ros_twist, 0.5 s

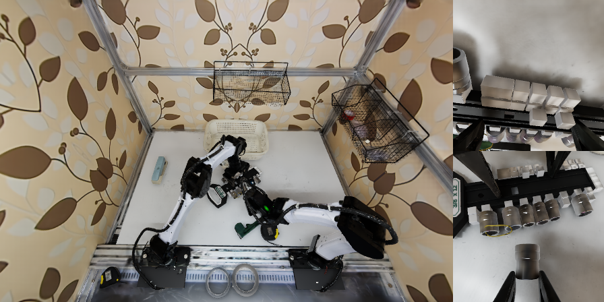R 233 -61 61, 61 22 -76, 37 -93 3, 22. L 362 -6 33, -23 -22 -95, 74 -67 -2, 89. Camera -137 43 890, 62 2 -78, 1 -100 -1

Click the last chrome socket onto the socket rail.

right_twist: {linear: {x: 0.078, y: -0.110, z: -0.023}, angular: {x: 0.01, y: 0.03, z: 0.23}}
right_gripper: {position: 0.008}
left_twist: {linear: {x: 0.000, y: 0.000, z: 0.000}, angular: {x: 0.00, y: 0.00, z: 0.00}}
left_gripper: {position: 0.090}
